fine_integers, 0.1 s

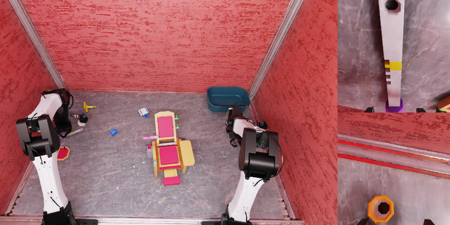R 378 -476 48, 8 -70 -71, -98 -18 6, 45. L 413 465 37, -17 28 -95, -85 -52 0, 36. Camera -117 -55 872, 63 -1 -78, 1 -100 2
37801,-47605,4771,19404,-15701,7378,4541,41272,46517,3682,-25711,14410,4256,3556

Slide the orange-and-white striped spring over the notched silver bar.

39079,-48078,4883,19723,-15893,8035,4500,41264,46827,2468,-25736,14372,3975,3606
